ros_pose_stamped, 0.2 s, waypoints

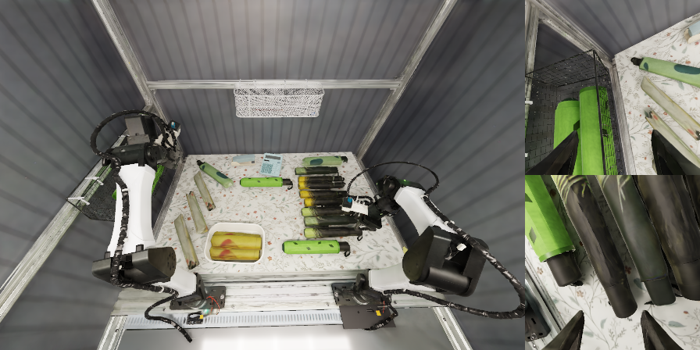R 235 -343 109, -2 27 -96, 90 -41 -14, 50. L 418 407 360, 72 25 -65, -15 -86 -49, 62. Camera -53 57 795, 63 -1 -77, -2 -100 -1
right_pose: {position: {x: 0.2350, y: -0.3430, z: 0.1091}, orientation: {x: -0.837, y: -0.530, z: -0.065, w: 0.123}}
right_gripper: {position: 0.0504}
left_pose: {position: {x: 0.4185, y: 0.4065, z: 0.3599}, orientation: {x: -0.892, y: 0.167, z: -0.365, w: 0.209}}
left_gripper: {position: 0.0623}

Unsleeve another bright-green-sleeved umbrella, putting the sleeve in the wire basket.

right_pose: {position: {x: 0.2377, y: -0.3346, z: 0.1139}, orientation: {x: -0.871, y: -0.472, z: -0.075, w: 0.111}}
right_gripper: {position: 0.0500}
left_pose: {position: {x: 0.4100, y: 0.3814, z: 0.3700}, orientation: {x: -0.882, y: 0.163, z: -0.387, w: 0.212}}
left_gripper: {position: 0.0632}
